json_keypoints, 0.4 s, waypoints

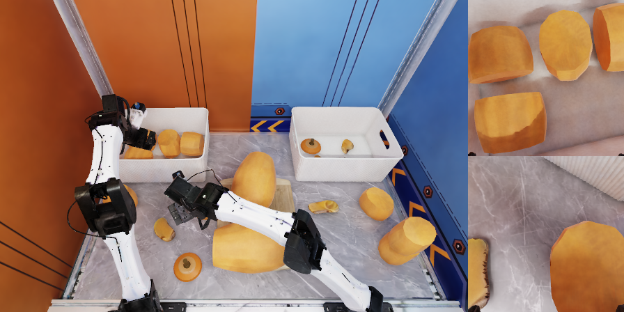R 306 212 112, 49 32 -81, 55 -83 1, 93. L 524 400 203, 56 -7 -82, -23 -97 -8, 93. Camera -129 57 873, 65 1 -76, 0 -100 -1
{"right": {"points": [247.6, 173.8, 210.1, 275.0, 258.8, 112.0, 337.5, 164.4, 113.0]}, "left": {"points": [456.1, 407.9, 302.3, 510.8, 345.3, 199.1, 536.6, 454.6, 207.9]}}

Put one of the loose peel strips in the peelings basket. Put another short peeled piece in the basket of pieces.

{"right": {"points": [204.8, 194.2, 217.1, 241.0, 287.4, 129.9, 304.4, 193.6, 129.4]}, "left": {"points": [394.3, 422.7, 342.1, 444.6, 359.9, 236.5, 475.9, 468.1, 247.8]}}
